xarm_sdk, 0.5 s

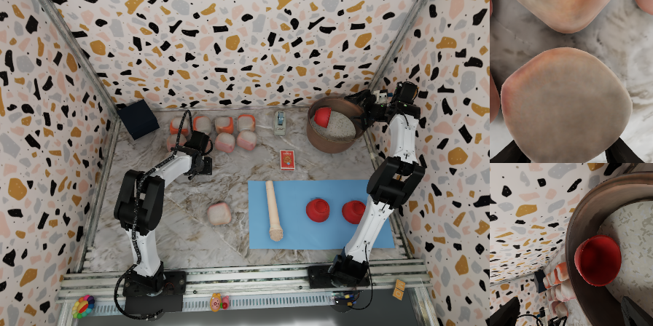R 566 -414 204, 66 54 -53, -34 -42 -84, 93. L 418 173 29, 32 0 -95, -1 -100 0, 61. Camera -89 21 978, 49 -3 -87, -4 -100 1
right.set_servo_cartesian([566.3, -413.7, 203.7, -122.3, -5.3, -47.4])
right.set_gripper_position(838)
left.set_servo_cartesian([418.1, 173.3, 28.9, -179.9, -18.9, -0.7])
left.set_gripper_position(555)

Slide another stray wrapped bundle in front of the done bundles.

right.set_servo_cartesian([576.5, -406.2, 202.1, -119.9, -4.6, -46.8])
right.set_gripper_position(850)
left.set_servo_cartesian([420.0, 174.2, 28.9, -179.7, -19.4, -0.5])
left.set_gripper_position(546)
